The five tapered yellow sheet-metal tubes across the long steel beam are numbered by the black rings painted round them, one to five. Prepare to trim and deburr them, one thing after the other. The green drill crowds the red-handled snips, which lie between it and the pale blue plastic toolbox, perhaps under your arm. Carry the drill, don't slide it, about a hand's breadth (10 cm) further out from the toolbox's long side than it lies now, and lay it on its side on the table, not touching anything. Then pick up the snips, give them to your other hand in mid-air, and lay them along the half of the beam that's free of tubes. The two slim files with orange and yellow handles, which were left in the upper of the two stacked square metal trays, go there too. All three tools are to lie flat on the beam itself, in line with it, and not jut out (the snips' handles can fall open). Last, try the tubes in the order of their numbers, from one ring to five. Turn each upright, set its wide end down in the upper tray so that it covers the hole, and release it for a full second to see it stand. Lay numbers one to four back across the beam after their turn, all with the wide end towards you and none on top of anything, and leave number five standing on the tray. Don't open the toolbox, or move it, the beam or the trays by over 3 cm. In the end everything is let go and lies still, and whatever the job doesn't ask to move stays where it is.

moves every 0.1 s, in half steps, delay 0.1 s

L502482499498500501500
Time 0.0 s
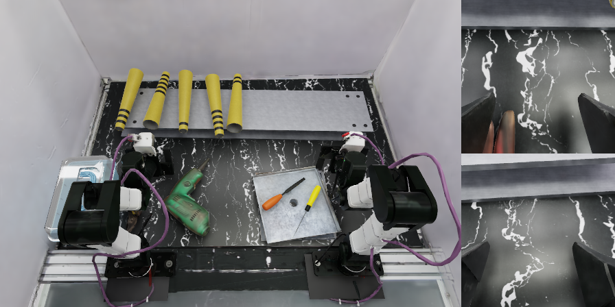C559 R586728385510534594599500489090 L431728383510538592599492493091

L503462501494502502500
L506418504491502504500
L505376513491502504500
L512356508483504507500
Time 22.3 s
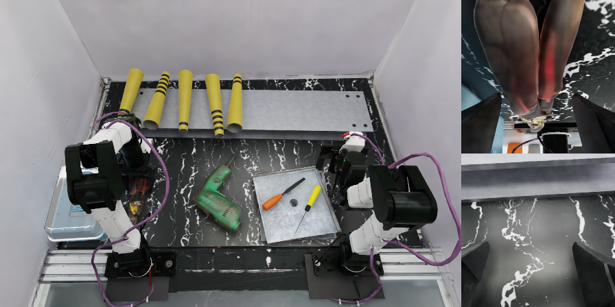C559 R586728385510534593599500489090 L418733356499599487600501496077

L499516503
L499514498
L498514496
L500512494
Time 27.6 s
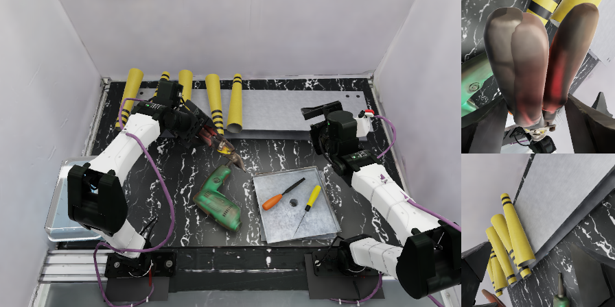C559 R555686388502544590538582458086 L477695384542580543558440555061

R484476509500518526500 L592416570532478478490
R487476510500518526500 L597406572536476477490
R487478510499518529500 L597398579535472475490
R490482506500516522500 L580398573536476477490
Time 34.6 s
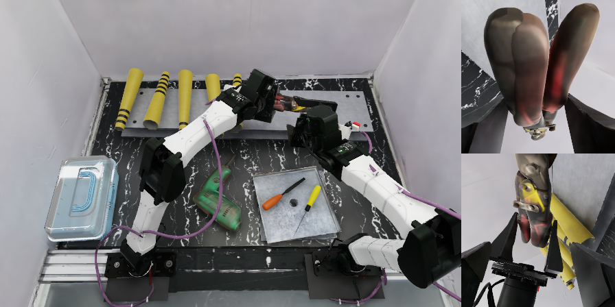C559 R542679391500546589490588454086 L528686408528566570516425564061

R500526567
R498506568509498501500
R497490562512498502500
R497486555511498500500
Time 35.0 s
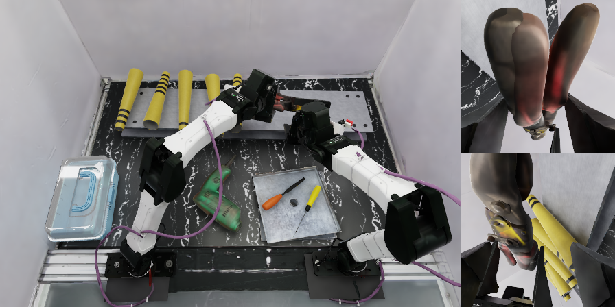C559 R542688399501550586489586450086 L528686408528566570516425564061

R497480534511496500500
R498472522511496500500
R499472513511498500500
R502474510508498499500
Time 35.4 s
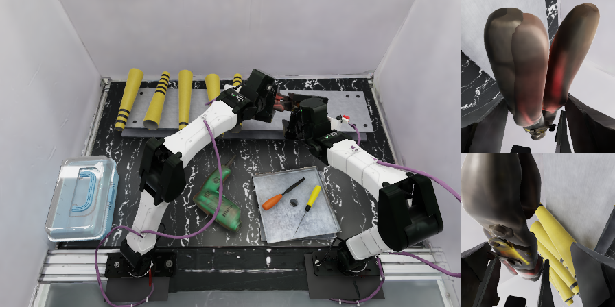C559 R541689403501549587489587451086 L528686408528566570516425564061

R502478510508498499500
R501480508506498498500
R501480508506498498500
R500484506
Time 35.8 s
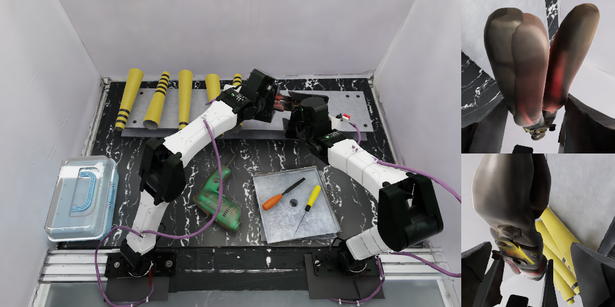C559 R542688404500548588489587453086 L528686408528566570516425564061

R502492504504500498460
R502500499500500500460
R502502499500500500460
R501504497498500501460
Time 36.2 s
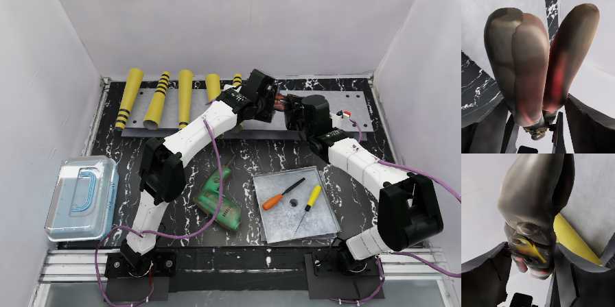C559 R541686405500546589490588454046 L528686408528566570516425564061

R501504497500502500460
R501504497500502500460
R502504499500502500460
hold
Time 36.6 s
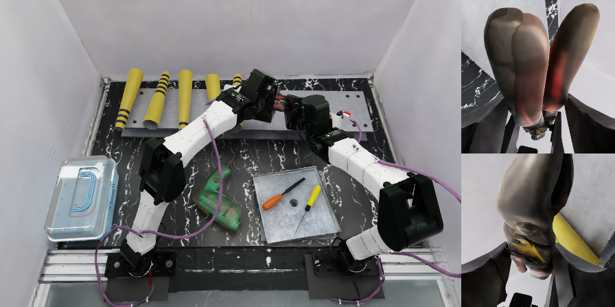C559 R541686405500546589490588454045 L528686408528566570516425564061

R501504497
R501504497
hold
R502504499 L500498500500500500526
R502504499 L500498500500500500526
R502504499 L500498500500500500525
R501494502 L497510497
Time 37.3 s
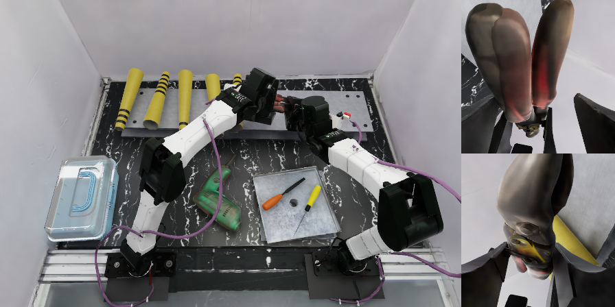C559 R542687405500547588490588453045 L529684409529564571515424563085

R499492503 L495512498
R499492503 L495512498
R499492503 L495512498
R499492503 L491500484
R499492503 L483486470
R499492503 L468470453499502507500
R499492503 L452452437501504513500
R499490503 L448446431502506514500
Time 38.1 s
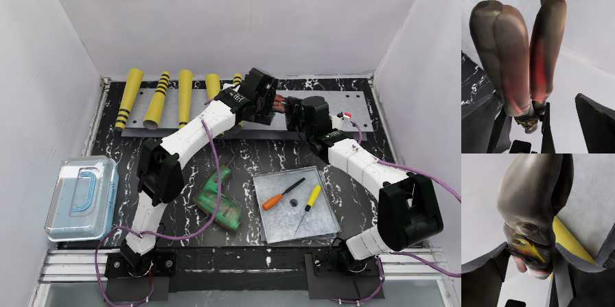C559 R542688405501547588491588453045 L527682407529564571515423562085

R509494511497496503490 L435466442506512530500
R521498519489494505490 L423500456506518547500
R541508531477490507490 L414532471508522562500
R557512544466486507490 L405544481509524568500
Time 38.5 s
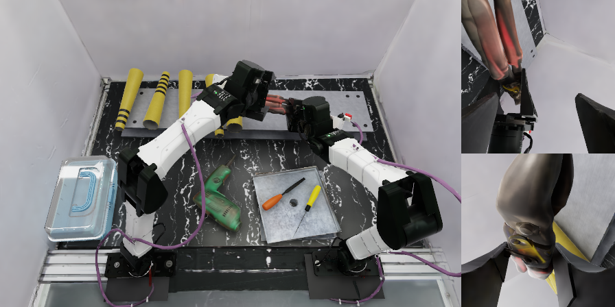C559 R545691405502551586491586449045 L521667400531558576520418554085

R535492537476486510490 L423546486504518557500
R529492533474482511490 L416534489505518554500
R525498529469478513490 L416526489508518555500
R514498522473476513490 L429532484503516549500
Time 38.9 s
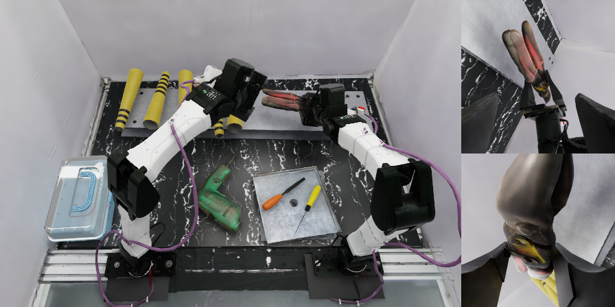C559 R556694412502564577489577437045 L512667399527558577541421545085

R529504529469478513490 L420528485506516552500
R540512523464478513490 L417526487508518555500
R522502517470478512490 L427534487503516549500
R527506519467478514490 L423526491506516552500
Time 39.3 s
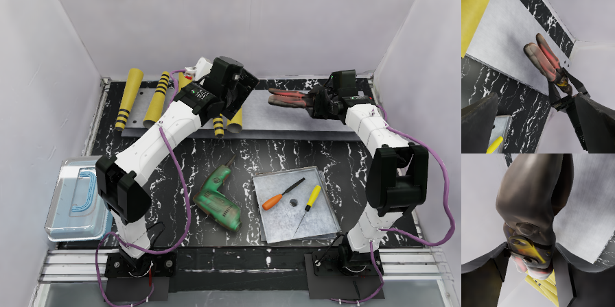C559 R564698418496575566490566425045 L504665399523556580557426535085

R531512513460478514490 L418522491509518553500
R518504508466478516490 L431530490505516548500
R530512509464480517490 L425522492507518549500
R533522497457478516490 L424514495510518550500
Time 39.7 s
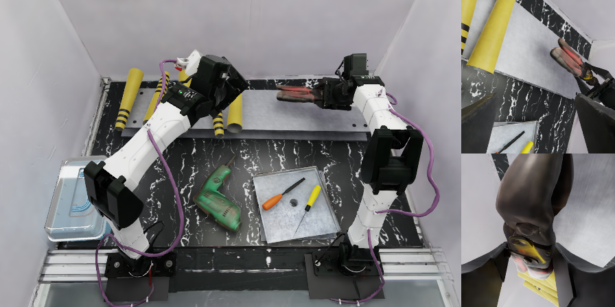C559 R572701426493583555492555417045 L495663398520554582572435526085

R518510492462478518490 L437522494507516543500
R517526495466480518490 L430516494508518546505
R513546479465482519490 L426512494512520549505
R496530474471484519490 L440518497509516542500
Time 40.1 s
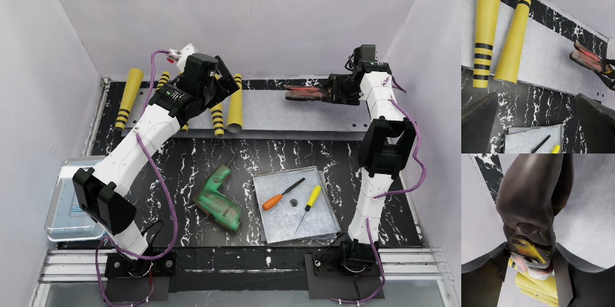C559 R580706431490589544496543410045 L486661398517552584583447516087

R489536479479486517490 L433516495509518544500
R484538472483490518490 L434512497511522547500
R483528479490490517490 L422512495511526554500
R483530485492492518490 L420510496514526555500
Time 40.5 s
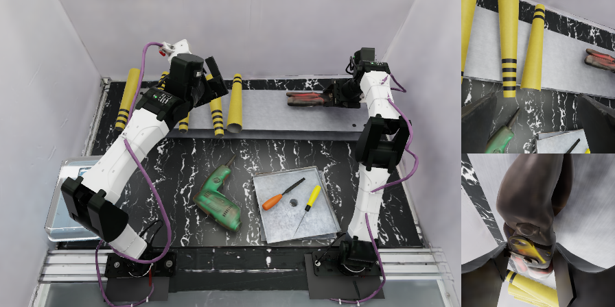C559 R582714432489592537498537407045 L477659397514548587592461506088

R485528485492492518490 L442510496509524544500
R484520483490492517490 L455514495508522540500
R483508481492494516490 L464518497504520535500
R485506478491494515490 L465526499501518534500
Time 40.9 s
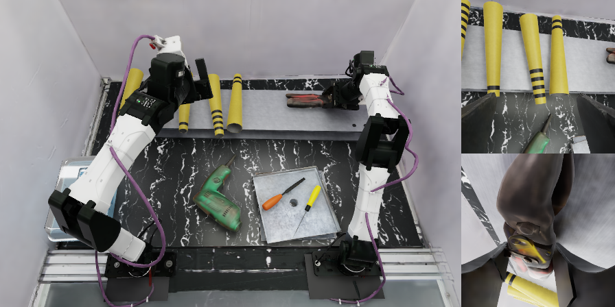C559 R582717433486592537498537407045 L467655397514542590598480494088

R485504478490494513490 L465526499501516530500
R484504476490494513490 L473526498499512524500
R484504476490494513490 L478526498498512520500
R485504478490494513490 L482524499499510518500
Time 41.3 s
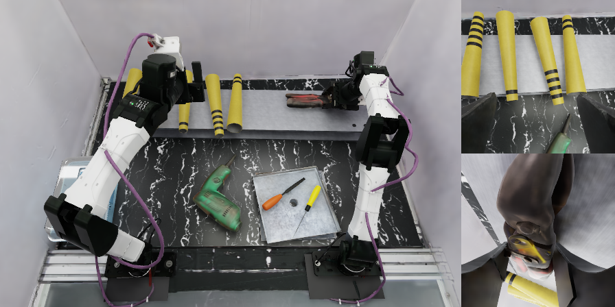C559 R582717433486592537498537407045 L463654397513541590599490490088

R487502479491494510490 L480526499499510518500
R489498483492496508490 L480526498499510518500
R494494490 L481526497499510518500
R495494493 L487526499497508514500
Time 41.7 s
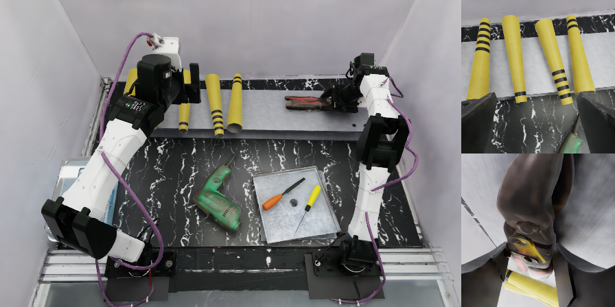C559 R581718431481593532499533405045 L460653397514539591599497486088

R496494500 L493530499494506511500
R497492503 L496532500492504508500
R498492505 L498534501492504506500
R498492505 L498534501492504506500
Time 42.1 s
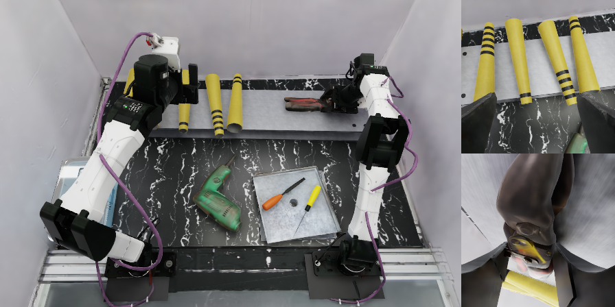C559 R581718430480593531499531405045 L459653397514538591599499485088

R499494507 L496534502492502506500
R500496504 L496532502492502506500
R500496504 L498524501493502503500
R500496504 L500516500
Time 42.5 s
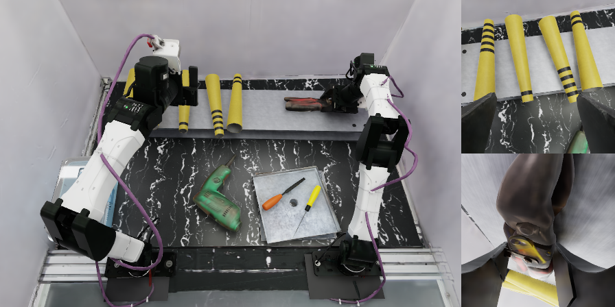C559 R581718430480593531499531405045 L459655397515540591599500484088

R500496504 L500512500
R500496504 L502512499
R500496504 L500512500
R499498503 L500512500
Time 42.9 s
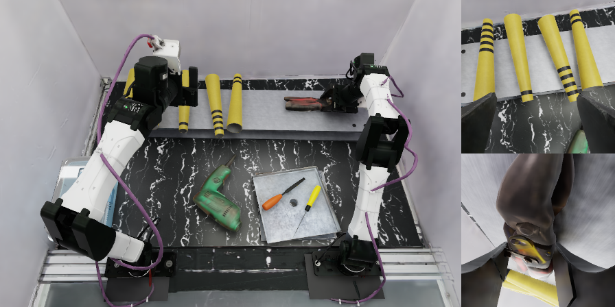C559 R581718430480593532499532405045 L459655397515540590599500483088

L500510500
L500510500
L500506500
hold
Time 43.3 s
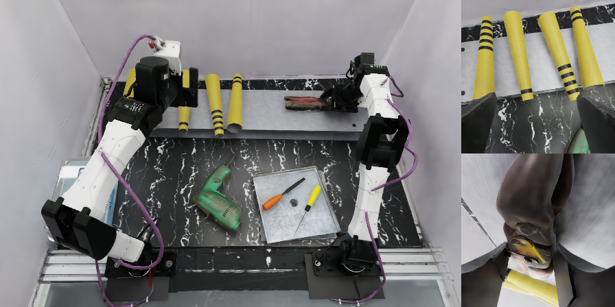C559 R581718431480593532499533406045 L459657397515542590599501483088

hold
hold
hold
R501500497500500500516
R501500497500500500516
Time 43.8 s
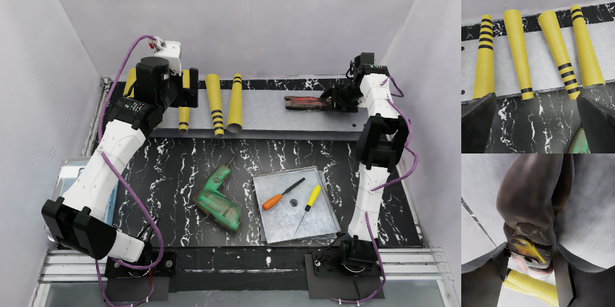C559 R581718431480593532499533406045 L459657397515542589599501483088

R501498497500500500516
R504502494
R507506491496502495500
R506506489496502495500
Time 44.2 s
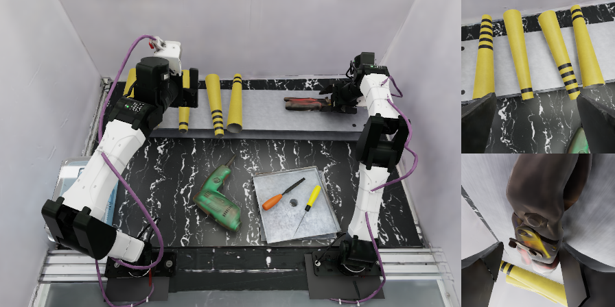C559 R580717432478591534498535406060 L459657397515542589599501483088

R507506491496502495500
R508506494496500495500
R507508497
R510492492
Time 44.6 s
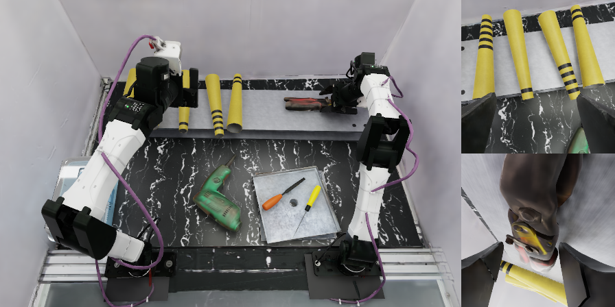C559 R580716431478592534498534406060 L459657397515542589599501483088

R512474486
R517446478
R523422471
R523408451500494496500
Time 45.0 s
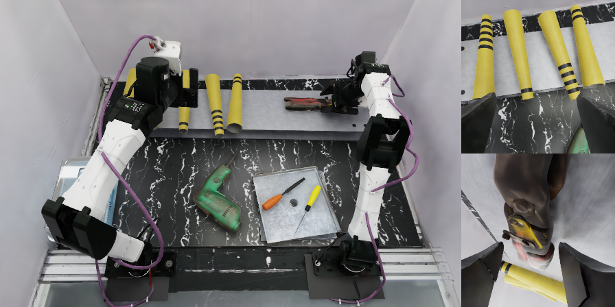C559 R580714429479592532498532405060 L459657397515542589599501483088

R519402436501490493500
R505428413498480490500
R492458402495472487500
R485494391488468486500
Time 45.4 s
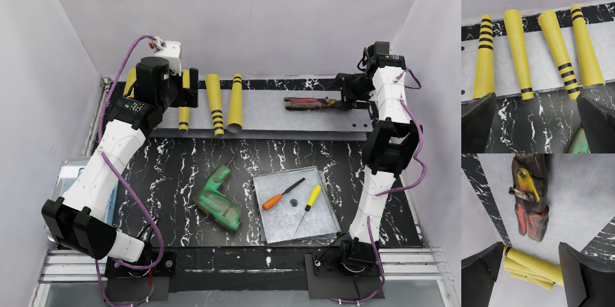C559 R582700421480592534502535406060 L459657397515542589599501483088

R485512396487464484496
R482518399489464483500
R483514401491462482500
R477510403492460482500
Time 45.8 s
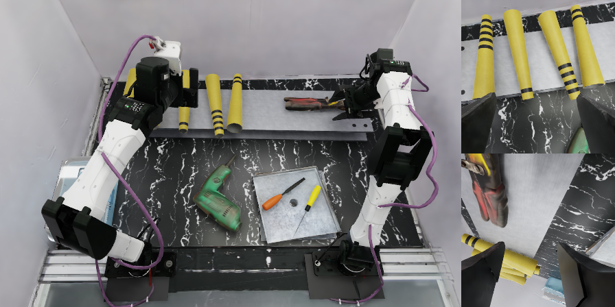C559 R581698405482595526516529406056 L459657397515542589599501483088

R475510409494460481500
R477516408492460482500
R479526407491460482495
R480532411491460482495
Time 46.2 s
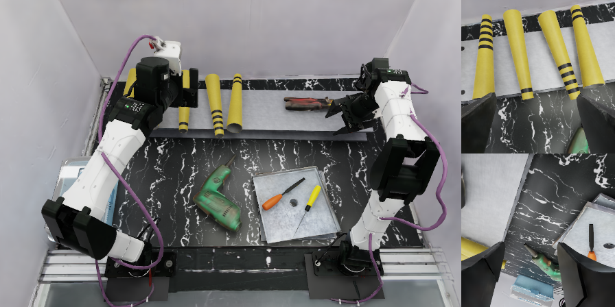C559 R577698391485597521533525409056 L459657397515542589599501483088

R480536411491462482500
R478542416492462482500
R479544418494462481500
R481546421494462481500
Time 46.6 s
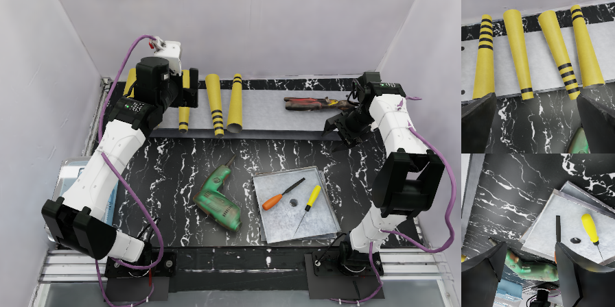C559 R573701376489598515549518415052 L459657397515542589599501483088

R481548423495462483500
R482550425493464483500
R482552425492464482500
R490540450494474485500
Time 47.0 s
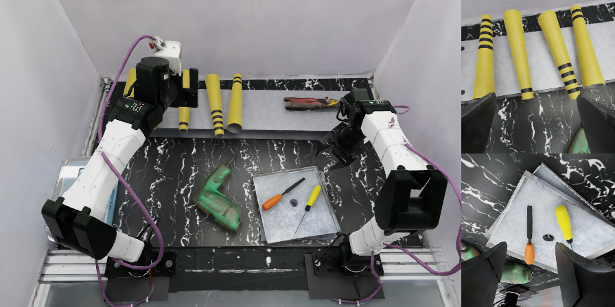C559 R569706363494599511564512424052 L459657397515542589599501483088

R491538456495474487494
R495536461495478487494
R492538456493478488495
R491534456493478488500
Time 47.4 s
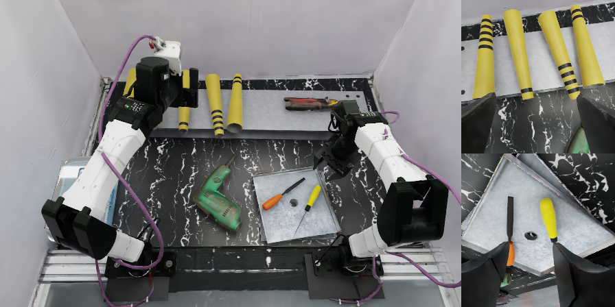C559 R566711354498600509573507433046 L459657397515542589599501483088

R494528466495482489500
R499526477496486491500
R502524480494488492500
R502522484492490492500
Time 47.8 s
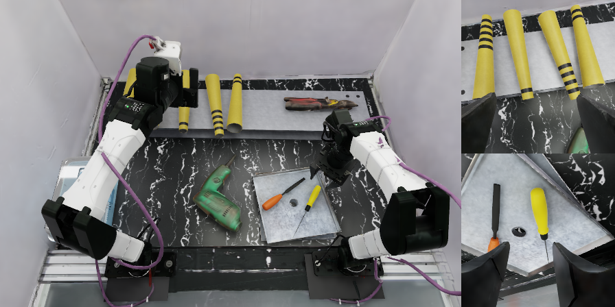C559 R564713350500600509577505437046 L459657397515542589599501483088

R501524480492490492500
R500524478492488492500
R501524476492488492500
R501520480495490493500
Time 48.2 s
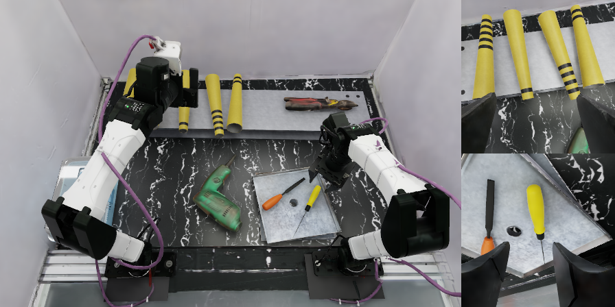C559 R564714348502600508579504439046 L459657397515542589599501483088

R503518486495492493500
R504516490493494494500
R504516494493494494500
R504516494493496494500
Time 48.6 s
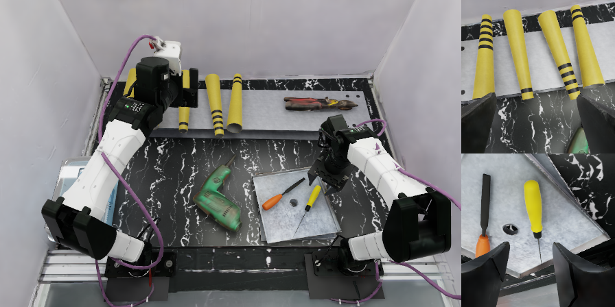C559 R563714346502600509581503441046 L459657397515542589599501483088

R504516494494496496500
R505516496494496496500
R505514496494496496500
R505512496494496496500
R503510497495498498500
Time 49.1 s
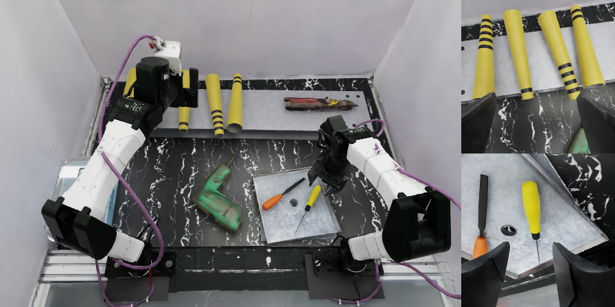C559 R564715346503600508581502442046 L459657397515542589599501483088

R501506497
hold
hold
hold
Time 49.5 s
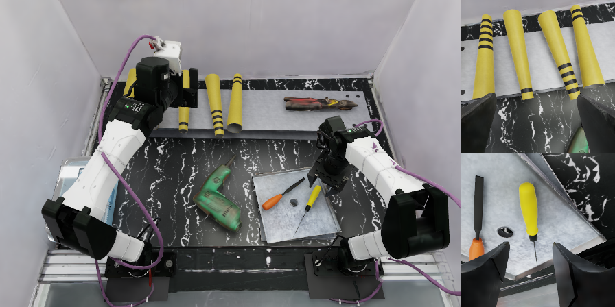C559 R564716346504600506582500443046 L459657397515542589599501483088

R496506500500494500500
R491512499500486500500
R491538499500486500500
R494562500500490500500
R497572503
R498568510
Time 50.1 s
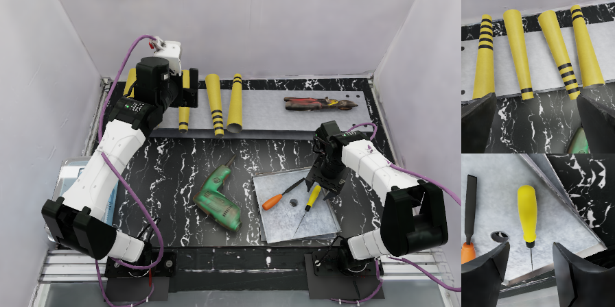C559 R563722344505600504585498447046 L459657397515542589599501483088

R494548518507500501500
R495534519510500502500
R495516519508500503500
R497508514507500501500
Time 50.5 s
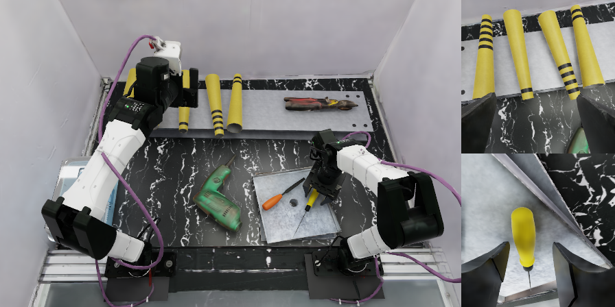C559 R563731344505600504585498448046 L459657397515542589599501483088

R498502510
R499500507
hold
hold
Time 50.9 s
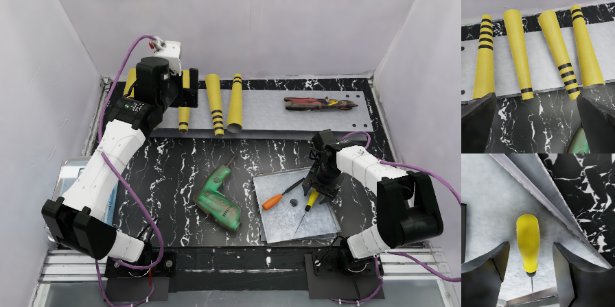C559 R563731345504600506585500448046 L459657397515542589599501483088

hold
hold
R500498500500500500460
R500498500500500500460
R500498500500500500466
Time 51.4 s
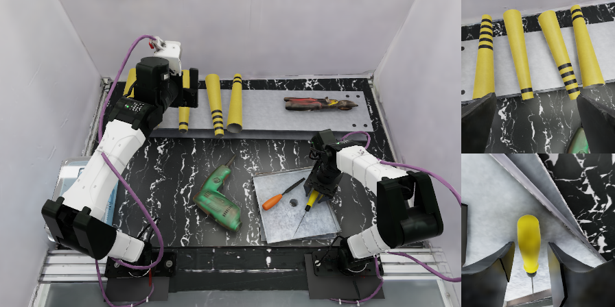C559 R563731346504600506585500448027 L459657397515542589599501483088

R500498500500500500481
R500498500500500500481
R500500500500500500481
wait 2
R499480503500504500490
R500462506
R499422513501510502490
R499384524503514503490
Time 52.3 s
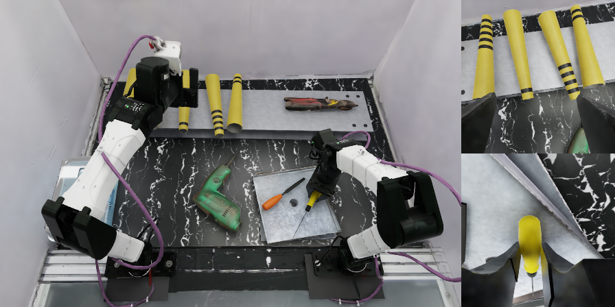C559 R563729346504600505585499448020 L459657397515542589599501483088

R505360539505524502490
R515354541503532503490
R530386546502542504490
R541420548497546503490
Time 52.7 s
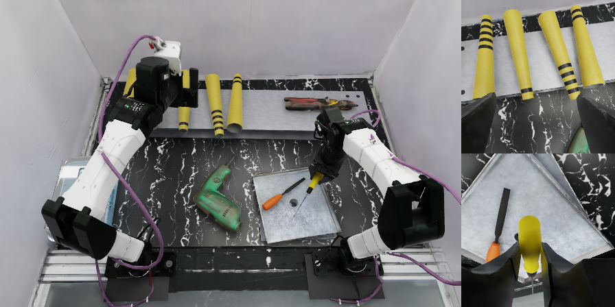C559 R563711355503599512581504442020 L459657397515542589599501483088

R538458540493542503490
R540480550493542503490
R541486563498544505490
R538486566502540506490
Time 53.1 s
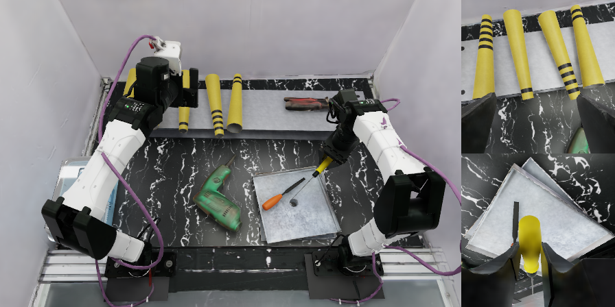C559 R569704362505599509569503428020 L459657397515542589599501483088

R541488574504542505490
R541488578507542506490
R538488575507540506490
R541490578507544506490
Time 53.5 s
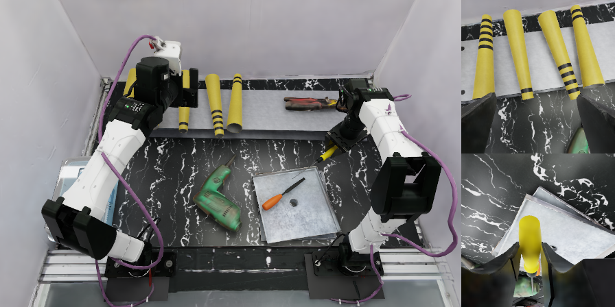C559 R575704372506599509555504417020 L459657397515542589599501483088

R542490580507544506490
R538488575507542506490
R543490578507544506490
R545490577507544506490
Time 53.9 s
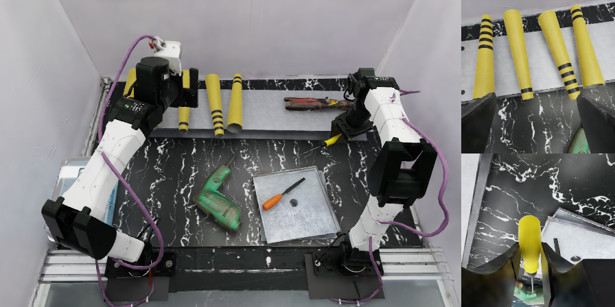C559 R581704384506599510539507408020 L459657397515542589599501483088

R541488574507542506490
R544492575507544506490
R546492574507546506490
R542492569507542506490
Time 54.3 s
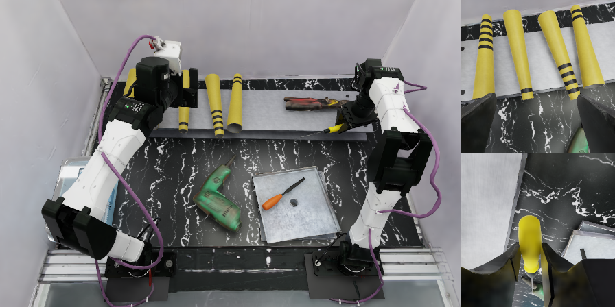C559 R587705397507599512521510403020 L459657397515542589599501483088

R542508565502540506490
R537522558500536506490
R531526548500530504490
R522534532498524505490
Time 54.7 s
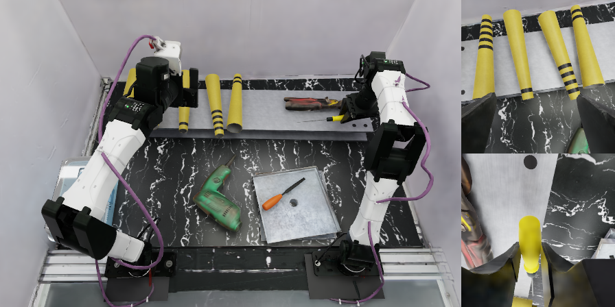C559 R592708407507599512506511401020 L459657397515542589599501483088

R515528522499518503490
R512522519503512501490
R513518521504510500490
R513514521504508500490
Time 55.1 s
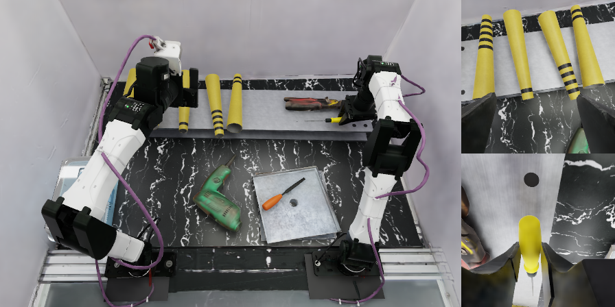C559 R592713408507599509502509400020 L459657397515542589599501483088

R512520514503508501490
R512522512501508502490
R512522512501508502490
R511524511500508500490
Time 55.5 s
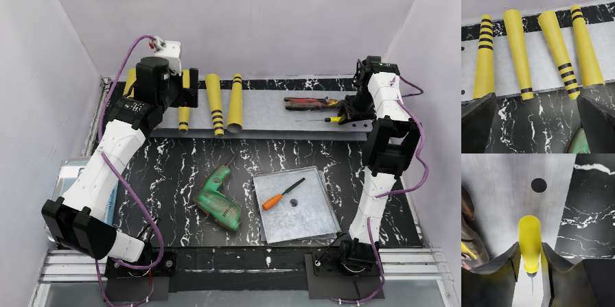C559 R592714409507599510502510400020 L459657397515542589599501483088

R510526509500508500490
R510520509500508500490
R509516507500506500490
R509510505501506502490
